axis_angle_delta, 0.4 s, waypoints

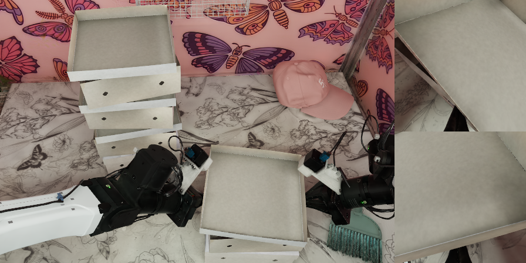R 234 -235 128, 17 72 -68, 91 -38 -17, 0. L 235 -18 130, 32 -70 -64, -76 -59 28, 0. Camera -117 1 803, 62 -1 -78, 0 -100 1

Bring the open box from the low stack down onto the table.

right position: 1.1 4.3 3.8; rotation: 0.16 -0.45 0.88 3.6
left position: -1.2 3.1 3.3; rotation: 0.10 0.55 -0.83 1.2
